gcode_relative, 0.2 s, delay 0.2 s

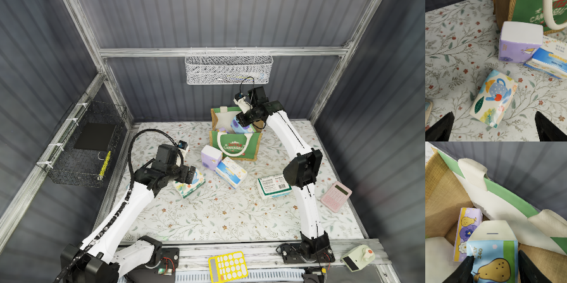R 560 -93 219, 59 30 -75, 54 -83 9, 47. L 293 184 202, 61 -25 -76, -39 -92 -1, 90. Camera -124 68 881, 63 -1 -77, -3 -100 -1

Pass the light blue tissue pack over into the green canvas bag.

T1 G91 G1 X1.2 Y3.1 Z-23.1 A-1.0 B1.8 C-0.1 S2.7
